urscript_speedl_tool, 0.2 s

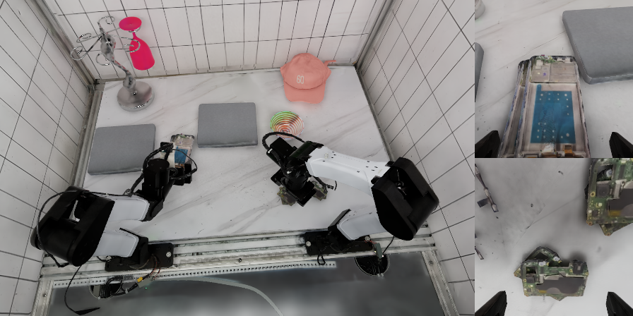R 163 859 337, 2 100 1, 71 0 -71, 82. L -222 850 447, 12 51 85, 99 -1 -14, 92. Camera 901, -1 88 48, 100 1 0

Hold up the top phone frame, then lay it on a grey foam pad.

speedl(in_tool([0.001, -0.002, 0.029, 0.01, 0.00, 0.00]), a=5) # right
rq_move(27) # right
speedl(in_tool([-0.018, -0.002, 0.013, 0.00, 0.02, 0.00]), a=5) # left
rq_move(0) # left
